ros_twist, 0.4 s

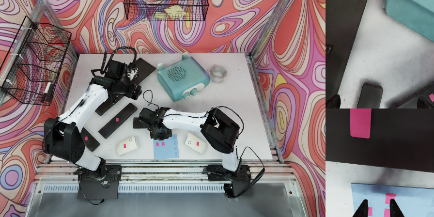R 177 20 29, 4 5 -100, 10 -99 -4, 25. L 369 155 170, 46 -29 -84, -46 -89 6, 86. Camera -142 -2 945, 46 1 -89, 0 -100 -1

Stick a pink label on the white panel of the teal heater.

right_twist: {linear: {x: 0.000, y: -0.001, z: -0.001}, angular: {x: 0.00, y: 0.00, z: 0.00}}
right_gripper: {position: 0.024}
left_twist: {linear: {x: 0.000, y: 0.000, z: 0.000}, angular: {x: 0.00, y: 0.00, z: 0.00}}
left_gripper: {position: 0.086}
